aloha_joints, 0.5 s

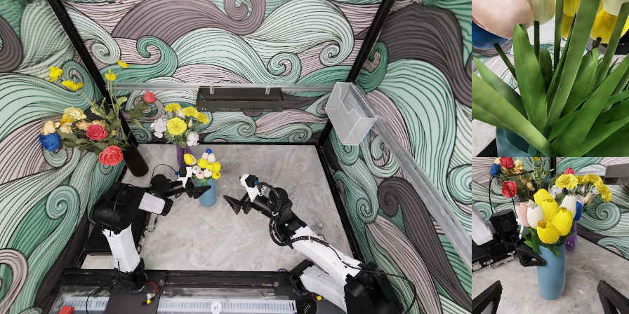R joints 33 61 29 27 -22 0, 266 -55 257, 58 81 -7, 82 -58 -2, 94. L joints -14 111 39 82 59 -4, 356 67 182, 28 -96 9, -95 -29 -7, 77. Camera -128 -65 886, 66 1 -75, 1 -100 0
[-0.239, 1.931, 0.676, 1.427, 1.034, -0.078, 0.81, 0.576, 1.058, 0.506, 0.473, -0.382, 0.006, 1.00]

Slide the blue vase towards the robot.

[-0.245, 1.966, 0.658, 1.364, 1.064, -0.029, 0.75, 0.578, 1.056, 0.531, 0.495, -0.389, 0.007, 1.00]
